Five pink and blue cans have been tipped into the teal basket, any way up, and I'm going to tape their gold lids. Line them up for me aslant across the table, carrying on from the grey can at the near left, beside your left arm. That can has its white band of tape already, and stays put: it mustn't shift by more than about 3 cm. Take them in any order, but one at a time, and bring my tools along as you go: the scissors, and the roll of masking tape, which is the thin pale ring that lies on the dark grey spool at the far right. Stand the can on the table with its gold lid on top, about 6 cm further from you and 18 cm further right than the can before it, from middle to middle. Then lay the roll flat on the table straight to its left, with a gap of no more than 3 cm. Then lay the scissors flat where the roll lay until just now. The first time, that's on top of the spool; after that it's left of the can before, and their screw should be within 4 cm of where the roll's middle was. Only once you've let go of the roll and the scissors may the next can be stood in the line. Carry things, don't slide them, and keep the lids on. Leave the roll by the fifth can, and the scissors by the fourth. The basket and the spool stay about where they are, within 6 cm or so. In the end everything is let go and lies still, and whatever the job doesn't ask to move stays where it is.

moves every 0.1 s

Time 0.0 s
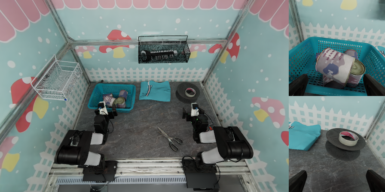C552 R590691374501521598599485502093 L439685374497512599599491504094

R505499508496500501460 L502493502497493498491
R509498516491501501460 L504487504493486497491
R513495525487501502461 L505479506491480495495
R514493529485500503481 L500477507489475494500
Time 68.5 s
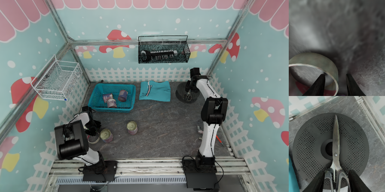C552 R602690418523587544588501453037 L417719336500600500532499595026

L500500500499500500464
L500500500499500500484
hold
hold
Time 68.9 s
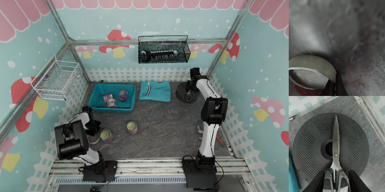C552 R602690418523587544588501453037 L417720336500600500532500595004

hold
hold
hold
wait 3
L500486500
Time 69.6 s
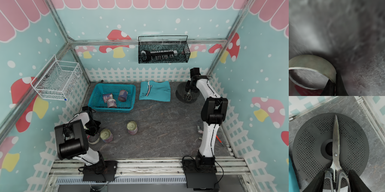C552 R602690418523587544588501453037 L417719336500600499532501595004

L500472500
L500452502501500501497
L501437502502501503497
L503429498
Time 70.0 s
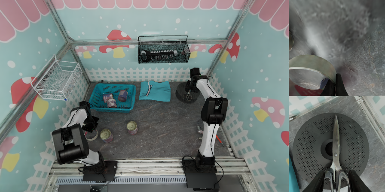C552 R602690418523587544588501453037 L416705339498600502533499595004

L506428492
L523438493496499500497
L540448497496499499497
L550467500496499498497
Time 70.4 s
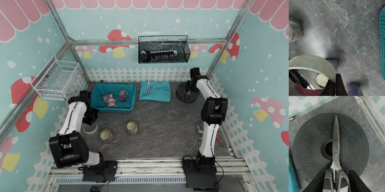C552 R602690418523587544588501453037 L424685342496600503536498593004

L547480501497496498497
L542489503497494498497
L528495503497494498497
L529497508499494498497
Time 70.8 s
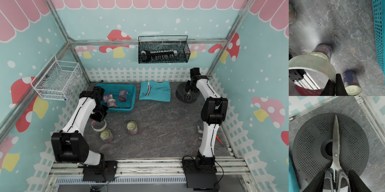C552 R602690418523587544588501453037 L437682344497600500536501593004

L532498510500494498497
L541499514501496497497
L531499512501496497497
L530504512501496497497
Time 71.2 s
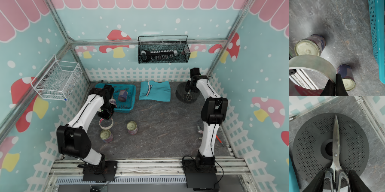C552 R602690418523587544588501453037 L447682347497600499535502594004

L532509513502496497497
L540514516502497497497
L531511515503497497497
L522519514504496496497
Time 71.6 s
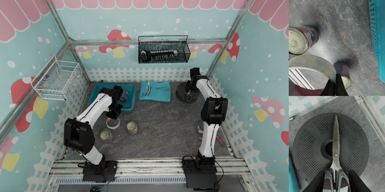C552 R602690418523587544588501453037 L457686350497600498535503594004

L516527512504496496497
L516539510503497496497
L514533507502498497497
L511534506503499496497
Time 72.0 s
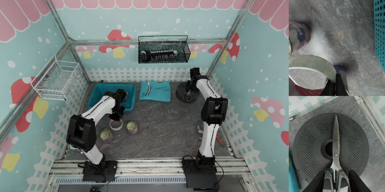C552 R602690418523587544588501453037 L460696351497600499533502595004

L507536505504499496497
L505541502503499496497
L505534503503500496497
L506529506504500496497
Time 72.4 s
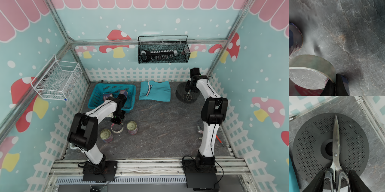C552 R602690418523587544588501453037 L460707350497600499532501595004

L506524507504500496497
L506523505503500496497
L505520503502500496497
L505517502502500497497
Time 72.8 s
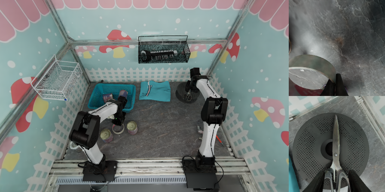C552 R602690418523587544588501453037 L460713351498600502532499595004

L504515501501500497497
L504514500
L503514499
L503513498
